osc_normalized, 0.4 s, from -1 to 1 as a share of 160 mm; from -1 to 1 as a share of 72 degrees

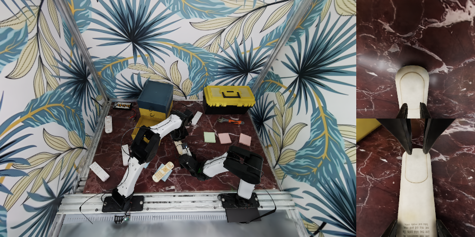R 264 -16 15, 75 25 -61, 32 -95 2, 43. L 348 11 53, 1 -3 -100, 33 -94 3, 14. Camera -113 76 901, 60 -6 -80, -3 -100 5

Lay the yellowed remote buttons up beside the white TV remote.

[0.000, 0.000, 0.000, 0.000, 0.000, 0.000, 1.00, 0.007, -0.007, 0.015, -0.003, -0.001, 0.000, 0.72]
